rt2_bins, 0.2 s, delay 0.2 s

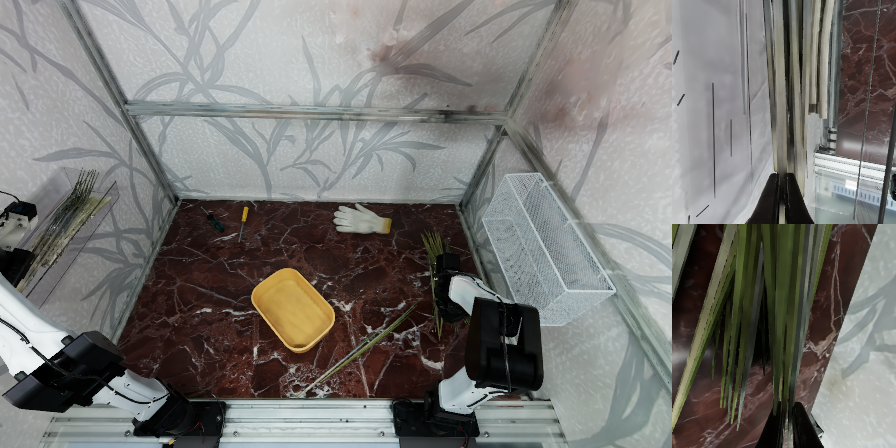R 260 -440 52, 5 -56 -82, 18 -81 56, 6. L 189 561 379, 30 41 -86, -1 -90 -44, 6. Camera -109 -39 895, 64 -2 -77, 0 -100 3

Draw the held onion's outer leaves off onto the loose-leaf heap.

0 128 128 127 128 128 128 243 128 128 128 127 129 127 248
